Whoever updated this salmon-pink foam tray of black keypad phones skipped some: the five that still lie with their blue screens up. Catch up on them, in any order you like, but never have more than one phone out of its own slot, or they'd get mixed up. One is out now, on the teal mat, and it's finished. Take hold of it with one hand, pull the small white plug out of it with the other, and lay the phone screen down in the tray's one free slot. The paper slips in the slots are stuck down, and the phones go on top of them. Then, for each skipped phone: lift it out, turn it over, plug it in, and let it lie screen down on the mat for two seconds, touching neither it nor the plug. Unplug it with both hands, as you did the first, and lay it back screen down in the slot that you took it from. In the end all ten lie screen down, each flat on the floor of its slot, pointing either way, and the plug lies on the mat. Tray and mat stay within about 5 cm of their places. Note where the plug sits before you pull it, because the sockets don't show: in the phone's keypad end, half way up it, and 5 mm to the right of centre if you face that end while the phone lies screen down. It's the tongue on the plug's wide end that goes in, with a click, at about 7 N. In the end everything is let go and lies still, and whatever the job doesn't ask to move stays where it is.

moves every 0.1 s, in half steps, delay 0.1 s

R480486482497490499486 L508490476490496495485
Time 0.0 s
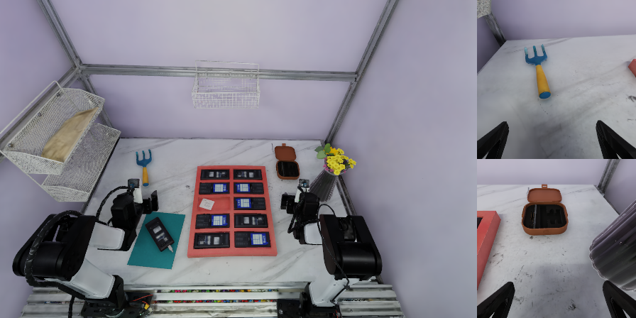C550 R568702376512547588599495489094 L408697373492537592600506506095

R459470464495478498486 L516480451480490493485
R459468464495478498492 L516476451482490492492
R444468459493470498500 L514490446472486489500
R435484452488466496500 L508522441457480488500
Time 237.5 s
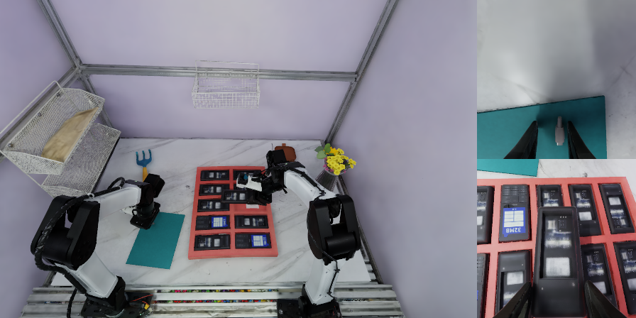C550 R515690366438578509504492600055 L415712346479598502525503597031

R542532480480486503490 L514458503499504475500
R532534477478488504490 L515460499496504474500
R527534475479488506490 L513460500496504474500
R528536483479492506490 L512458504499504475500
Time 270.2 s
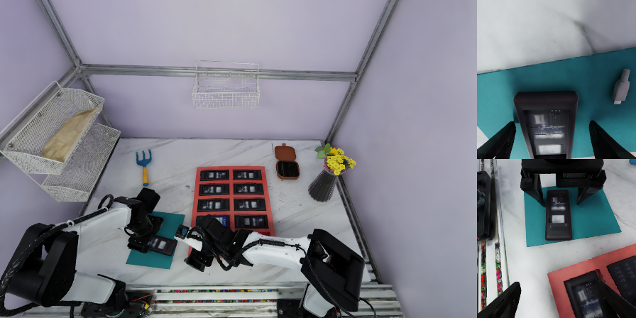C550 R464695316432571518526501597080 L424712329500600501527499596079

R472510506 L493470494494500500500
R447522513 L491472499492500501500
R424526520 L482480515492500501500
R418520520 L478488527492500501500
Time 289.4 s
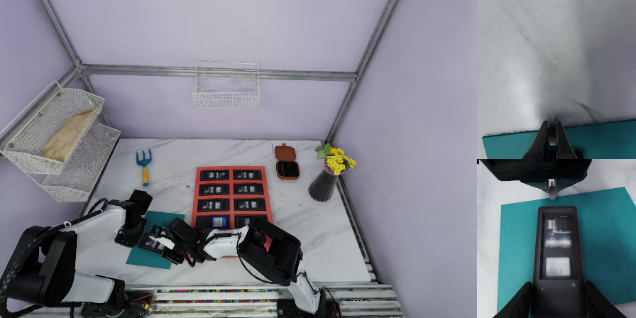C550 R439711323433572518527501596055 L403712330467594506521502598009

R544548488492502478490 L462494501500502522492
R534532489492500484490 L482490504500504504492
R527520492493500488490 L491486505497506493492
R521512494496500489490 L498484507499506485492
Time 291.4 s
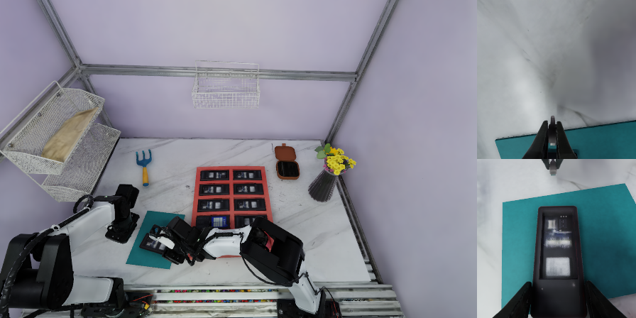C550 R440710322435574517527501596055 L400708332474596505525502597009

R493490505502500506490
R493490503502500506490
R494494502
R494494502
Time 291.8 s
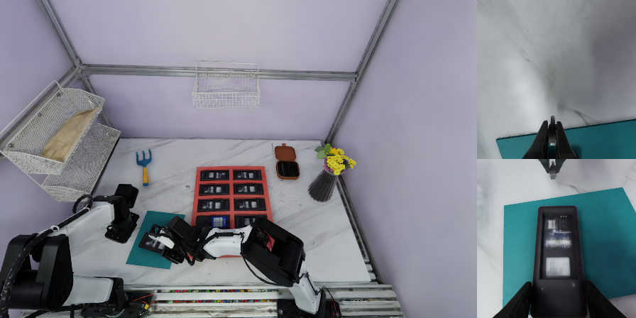C550 R440709323434573518527501596055 L400708332474597505526502597009

hold
hold
hold
hold
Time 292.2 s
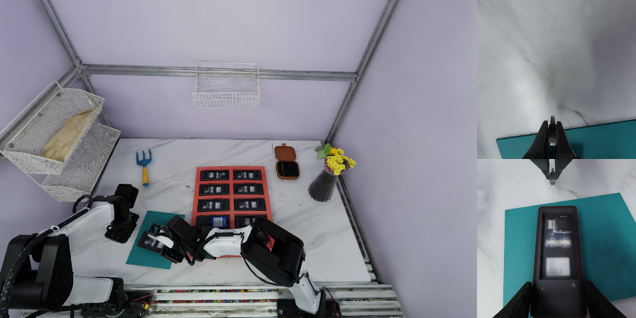C550 R439708323433572518527501596055 L400708332474597505526502597009

R502504499
R502504499
R504504499
R502504499
R502504499
R502502499
R502502499
R502504499
R502504499
R502492499 L511502511
R502480499 L520504520
R502466499 L533506530
R502456499 L540514532
R507450502 L542516533
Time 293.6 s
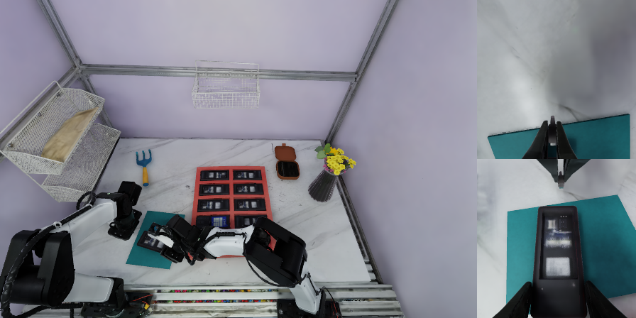C550 R439706323433572518527501596055 L402707336475597507527500596009

R513452501499498498490 L542516533
R540462504499494496490 L543516535500498500492
R564472506498492494490 L543516535
R588488507499490492490 L536518527
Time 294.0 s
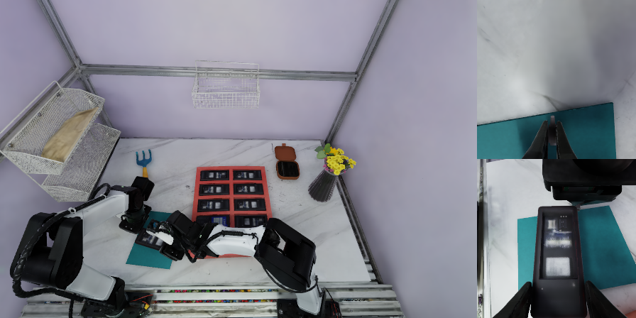C550 R441698322431571518526501597055 L409708342475597507527500596009

R599502508499488492490 L530518523
R597512502498486490490 L525518516
R596516498496484491490 L519518512
R595514496496484491490 L516520509
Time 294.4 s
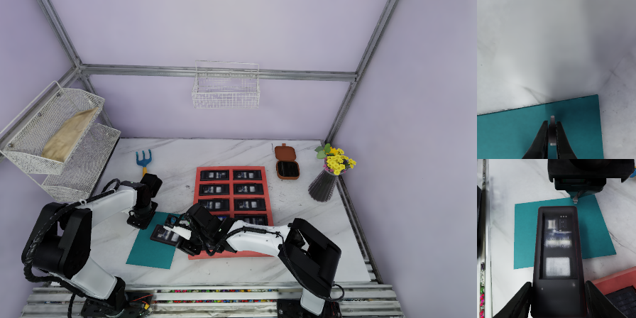C550 R456695325432571516524500597055 L413710346475597507527500596009

R595512496497484493490 L513520506
R597512496497484493490 L511522502
R596512494497482493490 L509520501
R597514491496480491490 L508520499
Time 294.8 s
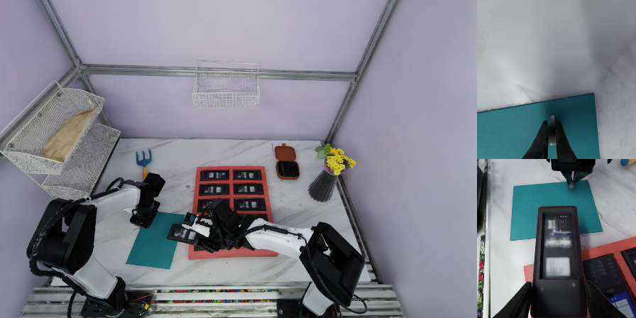C550 R471694327432572514520500598055 L415711347475597507526500596009

R596516489495480491490 L506520498
R597518485495480491490 L505518496
R598518482492480490490 L504516494
R597518480492478490490 L506516493494500502524
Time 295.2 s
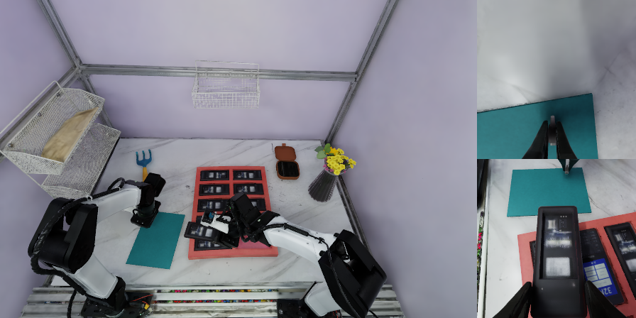C550 R485693329433573512516498599055 L415711348475597508526499596009

R597516478490478491490 L505516492494500502524
R597520474490478491490 L503516492494500502518
R598520470488478492490 L502512495
R597520468487476494490 L500508496
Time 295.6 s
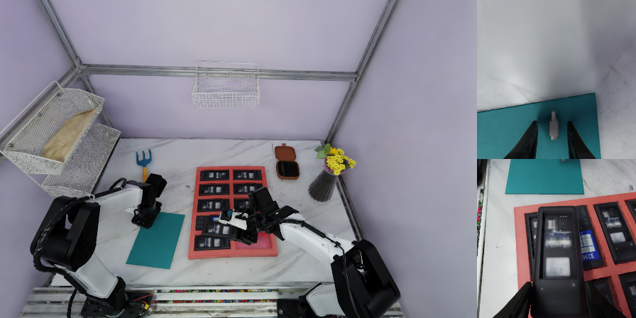C550 R500693331435575511512496599055 L415713347475597506526501596031

R595518468487476494490 L501504497
R592516467487476494490 L501492497498500494500
R583510466488476496490 L499484498496500489500
R572504469487476500490 L499478498496500482500
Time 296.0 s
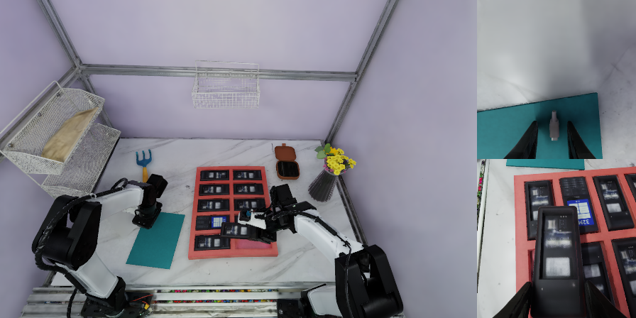C550 R516694332438578507507496600055 L416713347475597506526501596031

R544502470488480502490 L501478497496502484500
R534510470486482503490 L502470495495502481500
R529514470484484504490 L504460494493504477500
R529514474482486504490 L504454499495504474500
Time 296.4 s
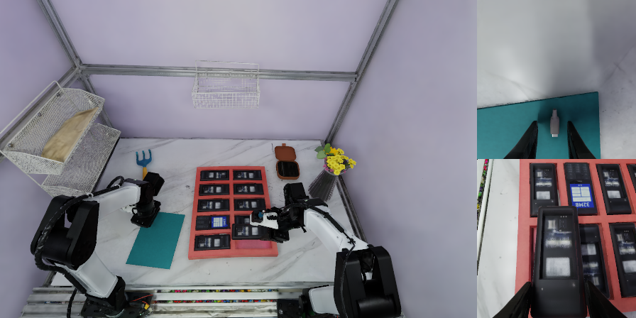C550 R525694332439579505501494600055 L416712347482598503525502597031

R519510478484490504490 L503462497497504480500
R506512476484492504490 L505466492495506481500
R499514475485494506490 L506468487495506481500
R500518477483496506490 L503464492497504480500
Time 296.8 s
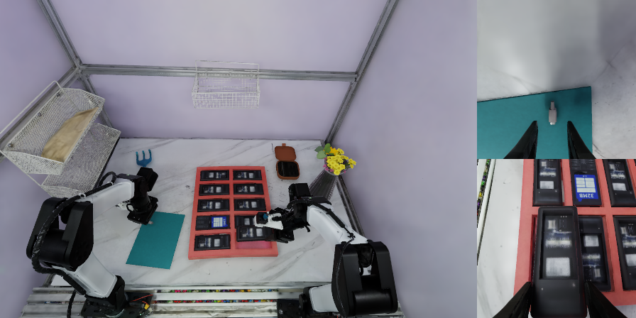C550 R529696332439579503497493600055 L416708347491600500525502597031

R502520476482496504490 L504464494497504482500
R500526477481498505490 L504470494499504485500
R499528475482498504490 L504476494500504489500
R499528475482498504490 L502480495502502493500
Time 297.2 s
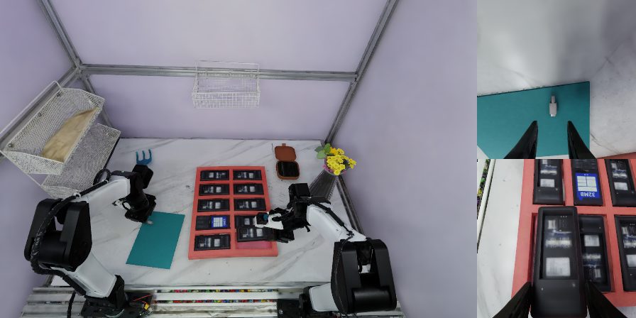C550 R529697332439579503496493600055 L416706347497600498526502597031

R498524473482500504490 L500480496502502495500
R499520475482500504490 L501480497
R499518475481500505490 L499482498
R499516475481500505490 L499484498
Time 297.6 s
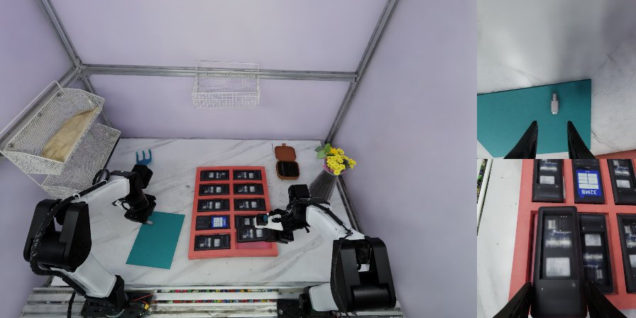C550 R529698332439579503496493600055 L417705347498600498526502596031

R498516473481500505490 L500490500
R498514473481500505490 L500496500
R499510475482500504490
R499506479487498505490
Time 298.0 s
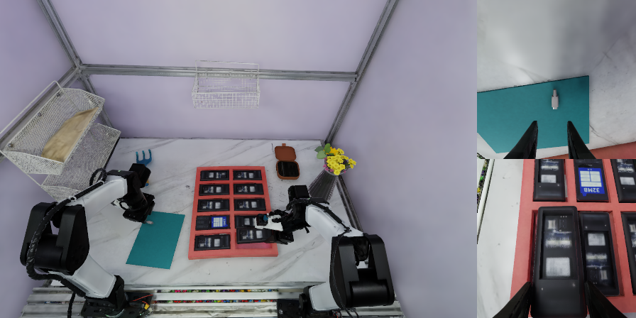C550 R529700331439579500496496600055 L417703347500600499527501596031

R499502485493498503490
R498500490
R500500494
hold
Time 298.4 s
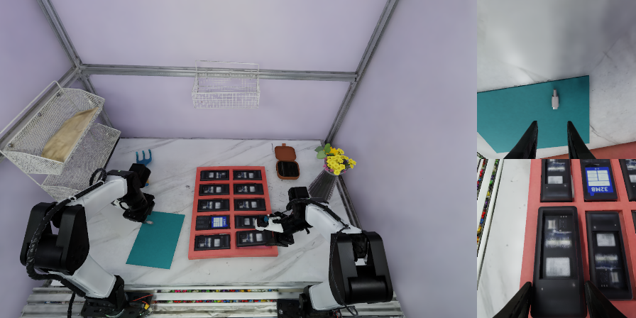C550 R529700329437578496495501600055 L417703347500600499527501596031

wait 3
R499504503
R500512504
R500512504
R498516507
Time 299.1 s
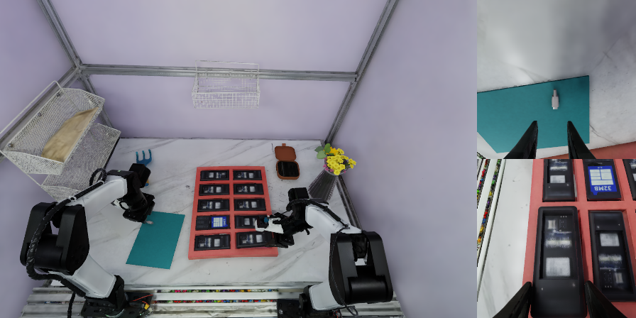C550 R529701328437578496495502600055 L416703347500600499527501596031

R499518509
R499516509
R499512509
R499506509
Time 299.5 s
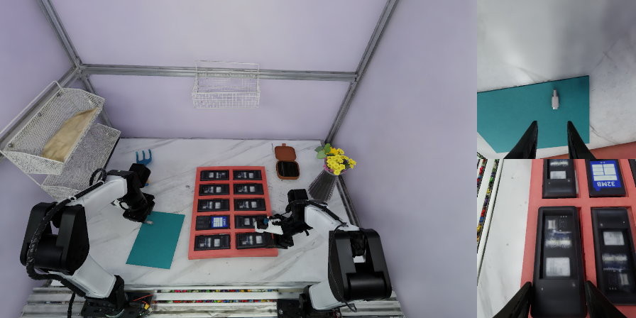C550 R529703328437578495495502600055 L416703347500600499527501596031

R499506509
R500506506
R500506506
R500504504
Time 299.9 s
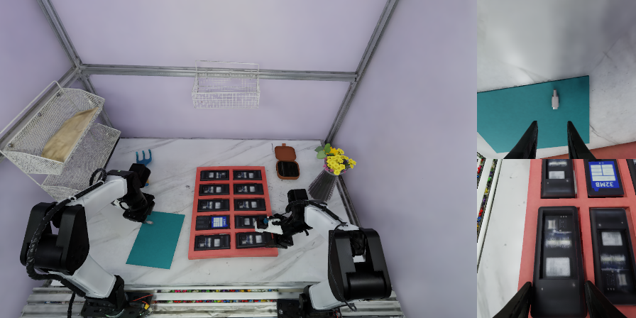C550 R529703329437578496495501600055 L416703347500600499527501596031

R500502504
hold
hold
hold
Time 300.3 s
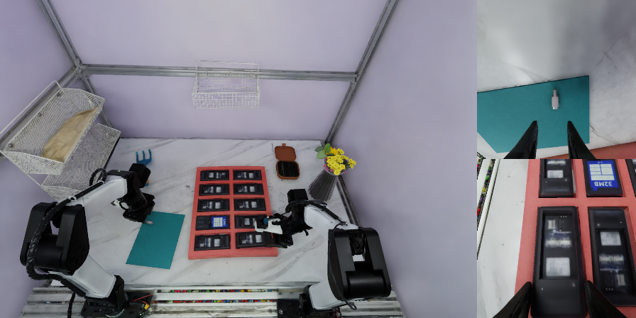C550 R529703329437578497495501600055 L416703347500600499527501596031

hold
R498506501499502496490
R496510500
R489510500
R484510497
R487510499499500503490
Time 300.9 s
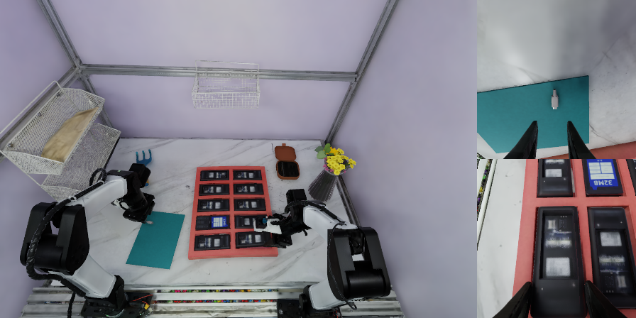C550 R528704329438578497496501600055 L416703347500600499527501596031

R493512498500502504490
R497516497499500509490
R497514499500500513490
R502510499500500513490
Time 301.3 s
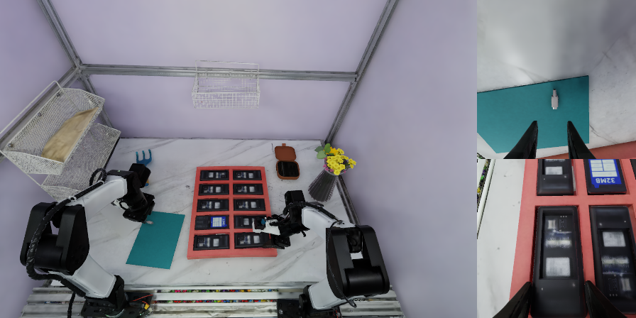C550 R527706329436577497497501600055 L416703347500600499527501596031

R504510499500498511490
R506506500503498507490
R508504499
R508502499
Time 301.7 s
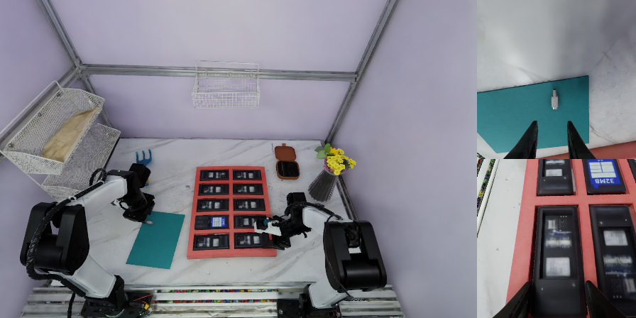C550 R527707329432574496497502600055 L416703347500600499527501596031

R506502498
R503502497
R503502497
R503502497
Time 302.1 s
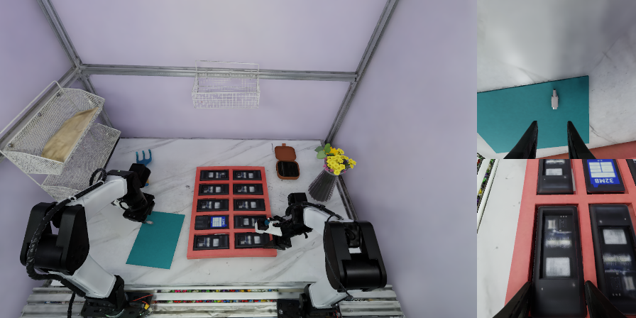C550 R528707329432573497496501600055 L416703347500600499527501596031

R503502497
R503500497
hold
hold
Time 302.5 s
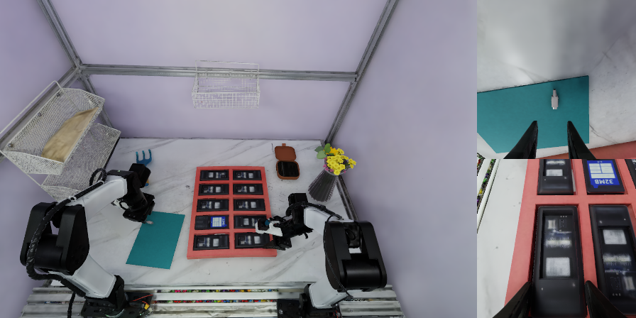C550 R528707329431573497496500600055 L416703347500600499527501596031

hold
hold
R502502499497500499514
R502502499497500499514
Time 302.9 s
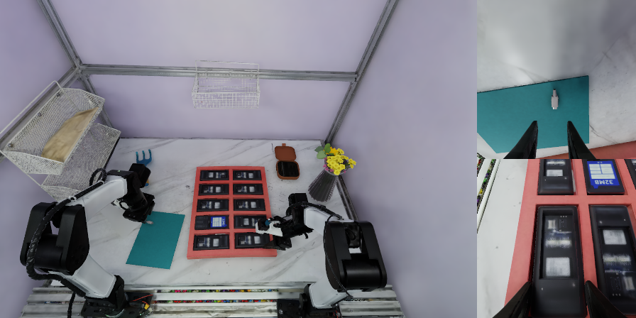C550 R528707329431573497496500600055 L416703347500600499527501596031

R502502499497500499511
R500502494
R498502494
R498502494
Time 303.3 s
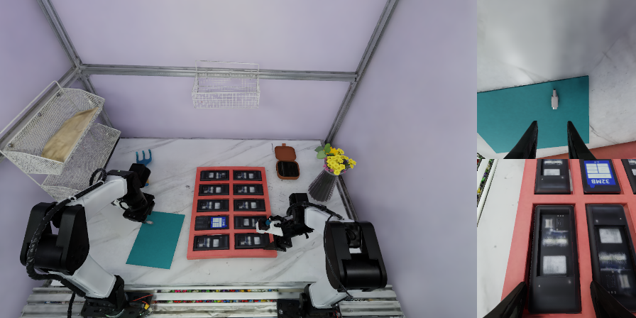C550 R528707330431573498496499600066 L416703347500600499527501596031

R500502494
R500500496
R500492496
R500482496
R501472497
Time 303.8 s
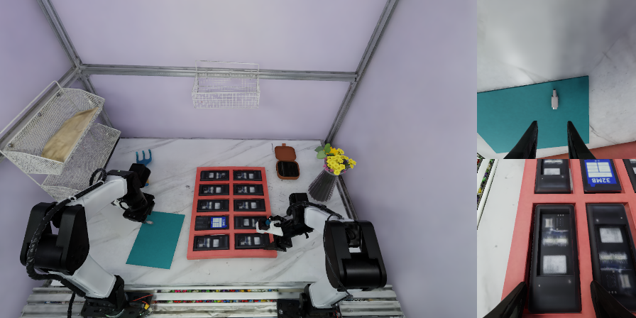C550 R528707330432573497496501600066 L416703347500600499527501596031

R499462498
R489456504
R478452517509500501500
R457456533513500500500
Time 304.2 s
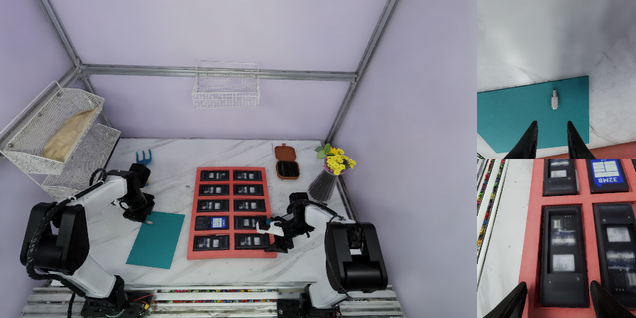C550 R529705327433574492496507600066 L416703347500600499527501596031

R438462540512502498500
R423470550514504497500
R416474562516506496500
R428478564517510500500
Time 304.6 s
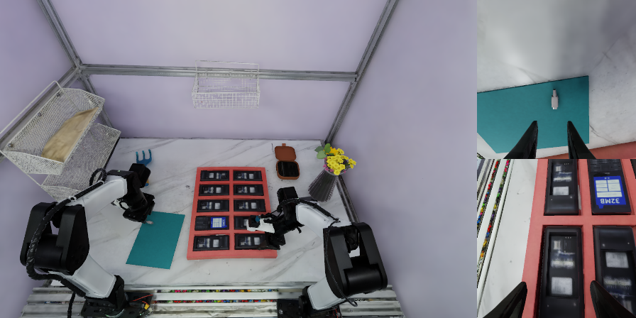C550 R520702328436576489492507599066 L416703347500600499527501596031

R425482567515510501500
R420486566513510500500
R423484563513508501500
R418480565516508503500
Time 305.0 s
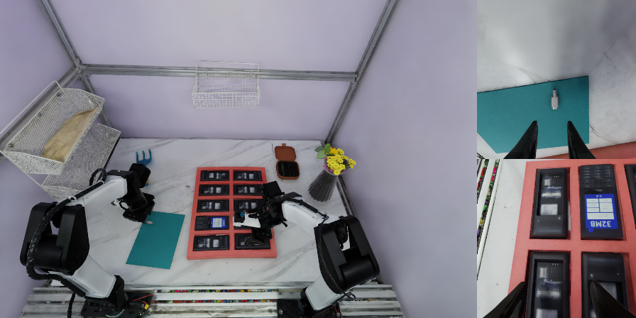C550 R509702332440579490493507599066 L416703347500600499527501596031

R415480564516510503500
R418478561514508503500
R417478559514506503500
R426478558515508505500
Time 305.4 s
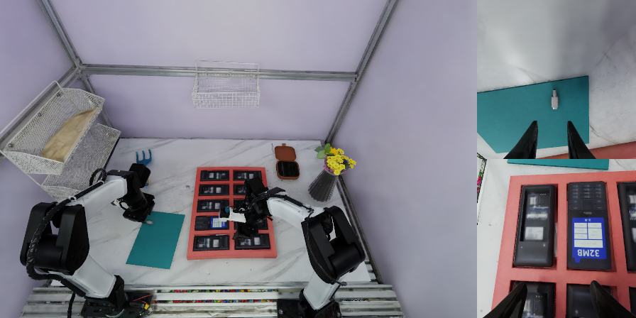C550 R499702337443582491493507600066 L416703347500600499527501596031

R428478553515506505500
R438478545513506506500
R444478545514504508500
R449478541512504508500
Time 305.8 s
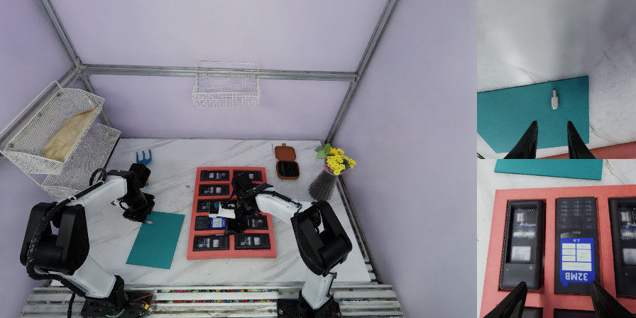C550 R491702340446584492495507600066 L416703347500600499527501596031

R452478537512504508500
R455478534512504508500
R456478531512502510500
R456478531512502510500
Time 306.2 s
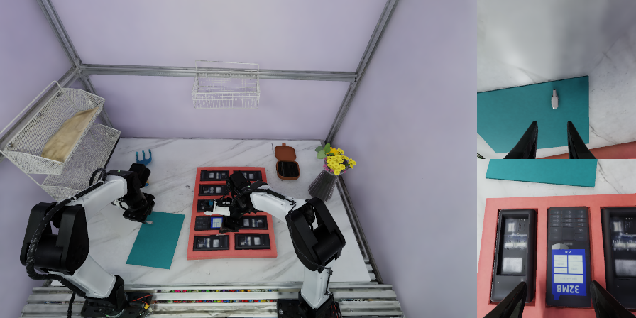C550 R488702343447584493496506600066 L416703347500600499527501596031

R456478531511502511500
R458476531511502511500
R464476529511502511500
R469476525511502511500
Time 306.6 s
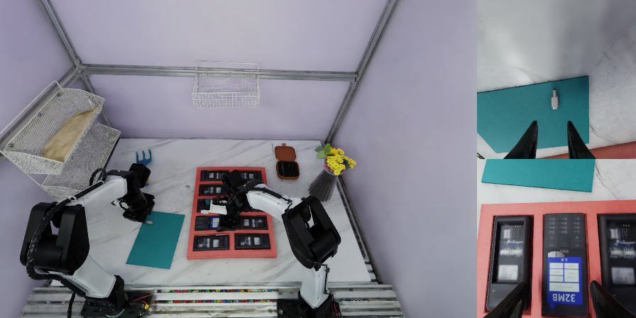C550 R485702344447585493496506600066 L416703347500600499527501596031

R472478523511502511500
R472478523511500513500
R472478523511500513500
R472478523511500513500
R474480521511500511500
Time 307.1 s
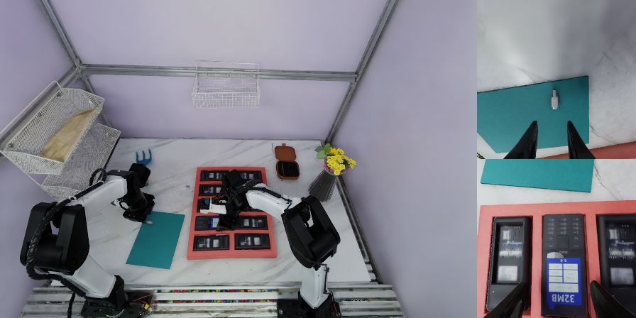C550 R485702344448585493496506600066 L416703347500600499527501596031

R477482517508500510500
R485488512505500509500
R491494505
hold
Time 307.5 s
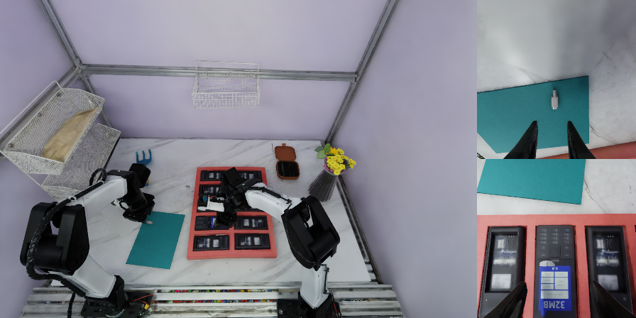C550 R482700347444583497496501600066 L416703347500600499527501596031

hold
R503502497
R505502496
R505504496
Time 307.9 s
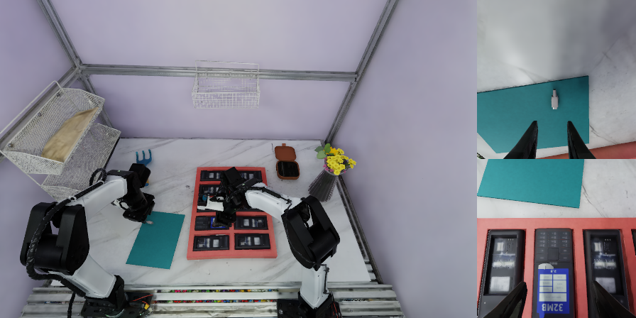C550 R481699347443582497496501600066 L416703347500600499527501596031

R505504496
R505504496
R505504496
R505504496
hold
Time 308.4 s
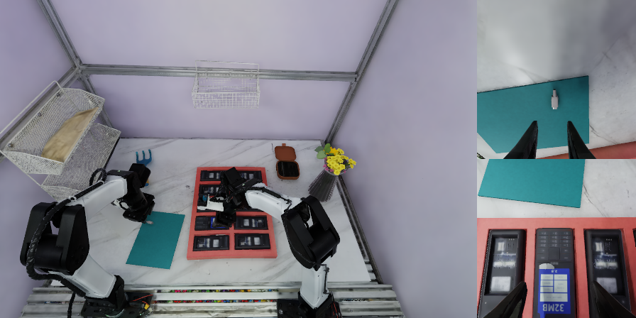C550 R481699347443582497496501600066 L416703347500600499527501596031

hold
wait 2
R498508501
R498518501502502499500
R498518501
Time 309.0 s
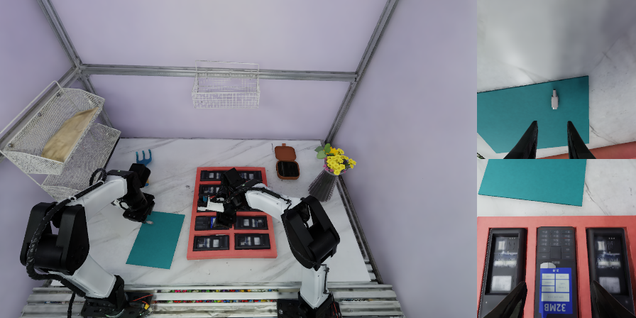C550 R482700346443582496496502600066 L416703347500600499527501596031

R497520503
R494520507
R494522507
R495524504
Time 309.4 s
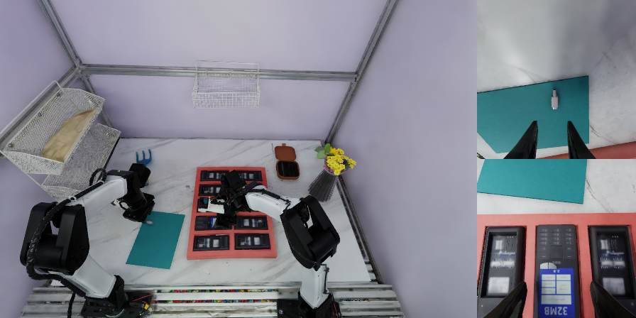C550 R482702346443582497497501600066 L416703347500600499527501596031

R497526503
R496526501
R497522503
R497518503
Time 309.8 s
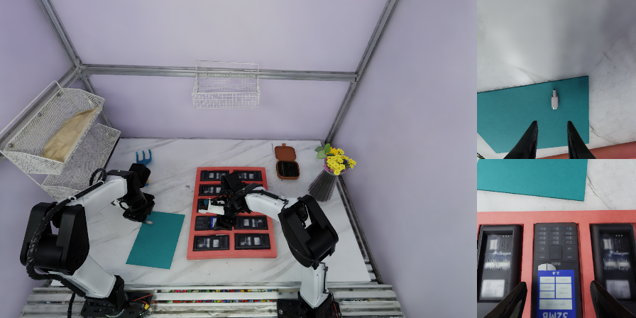C550 R482705346443582497497501600066 L416703347500600499527501596031

R495514504
R496512501
R498512501
R498512501
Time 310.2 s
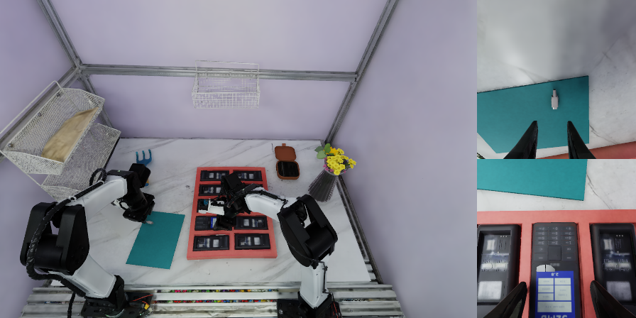C550 R481705346442582498497501600066 L416703347500600499527501596031

R498510501
R498510501
R498506501
hold
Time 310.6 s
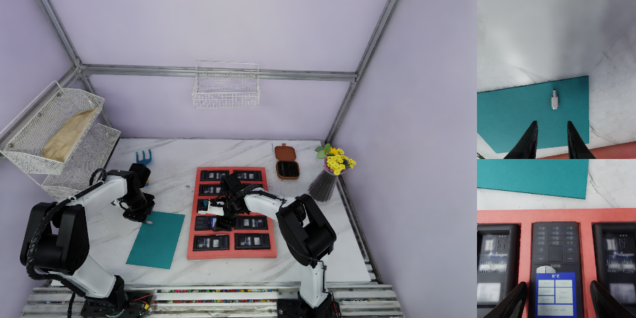C550 R481706346443582497497501600066 L416703347500600499527501596031

hold
hold
hold
hold
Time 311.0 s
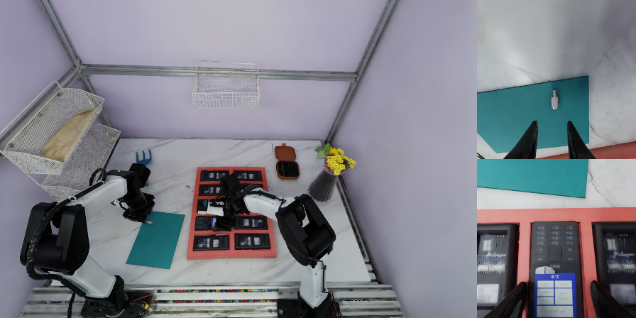C550 R481707346443582498497501600066 L416703347500600499527501596031

R507508495499502496500
R513518489495502493500
R510516488496502495474
R507512491497502497474
R507510491497500497485
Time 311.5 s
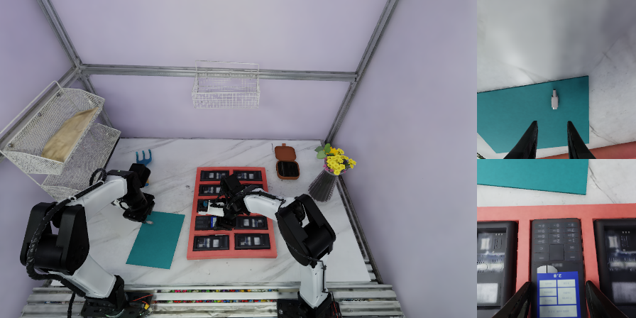C550 R482708346444583498498501600055 L416703347500600499527501596031

R507510491496500495487
R507510491496500495487
R507510491496500495487
R507510491
R507510491
R500500496498500501490
R494490500501500504490
R496484500
R496476500
R495466498
R496458500
R496458500
R494450500
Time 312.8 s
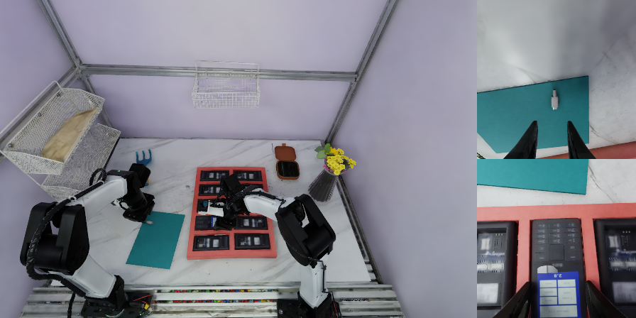C550 R482707346445583498498501600055 L416703347500600499527501596031

R494446500502498506490
R493440503503498507490
R491440505505498509490
R490436508508498510490
